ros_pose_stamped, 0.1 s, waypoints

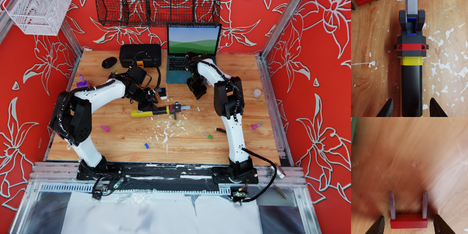R 434 -136 13, -1 0 -100, -88 -47 1, 58. L 307 68 85, 4 -56 -83, -100 -6 -1, 45. Camera -154 -33 869, 46 0 -89, 2 -100 1
right_pose: {position: {x: 0.4337, y: -0.1361, z: 0.0133}, orientation: {x: 0.857, y: -0.515, z: -0.004, w: 0.004}}
right_gripper: {position: 0.0577}
left_pose: {position: {x: 0.3072, y: 0.0678, z: 0.0848}, orientation: {x: 0.696, y: -0.655, z: 0.219, w: 0.198}}
left_gripper: {position: 0.0448}

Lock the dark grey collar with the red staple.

right_pose: {position: {x: 0.4337, y: -0.1361, z: 0.0133}, orientation: {x: 0.857, y: -0.516, z: -0.005, w: 0.003}}
right_gripper: {position: 0.0353}
left_pose: {position: {x: 0.3073, y: 0.0678, z: 0.0853}, orientation: {x: 0.700, y: -0.653, z: 0.214, w: 0.193}}
left_gripper: {position: 0.0457}
